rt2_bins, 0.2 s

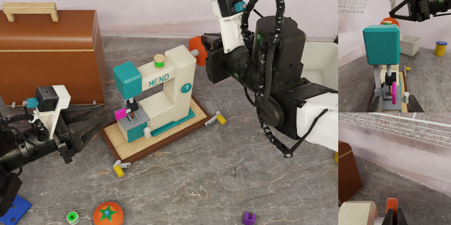R 463 -100 251, 85 47 -24, 50 -87 4, 6. L 334 111 171, 52 -86 0, -86 -52 -1, 28. Camera -29 0 681, 59 -4 -81, -2 -100 4

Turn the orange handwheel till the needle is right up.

0 127 128 126 136 115 128 240 128 128 128 128 128 128 177
